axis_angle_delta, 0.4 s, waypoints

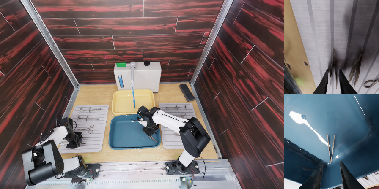R 208 -121 71, -1 0 -100, 71 -71 0, 37. L 158 371 23, -1 1 -100, 100 0 -1, 23. Camera -125 -57 894, 63 -1 -77, -3 -100 0

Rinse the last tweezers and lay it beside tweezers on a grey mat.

right position: 0.1 0.2 -3.8; rotation: 0.92 0.05 0.40 0.2; gripper: 3.8
left position: 0.0 -0.1 4.5; rotation: -0.90 0.22 -0.39 0.3; gripper: 5.8
